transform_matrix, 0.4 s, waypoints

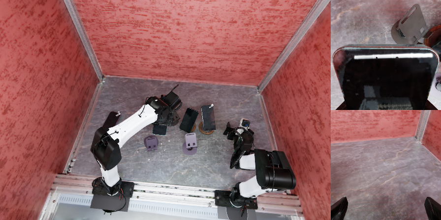R 368 -335 89, 95 -16 -27, -17 -99 -1, 95. L 320 94 169, 32 4 -95, -3 -100 -5, 71. Camera -119 45 961, 54 3 -84, 8 -100 1
right matrix: 0.265 -0.166 0.950 0.368 -0.052 -0.986 -0.158 -0.335 0.963 -0.007 -0.270 0.089; gripper: 0.095
left matrix: 0.947 -0.030 0.319 0.320 -0.045 -0.998 0.038 0.094 0.317 -0.050 -0.947 0.169; gripper: 0.071

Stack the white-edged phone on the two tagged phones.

right matrix: 0.265 -0.166 0.950 0.369 -0.052 -0.986 -0.157 -0.335 0.963 -0.007 -0.270 0.089
left matrix: 0.959 -0.233 0.159 0.345 -0.230 -0.973 -0.037 0.246 0.163 -0.001 -0.987 0.136; gripper: 0.057
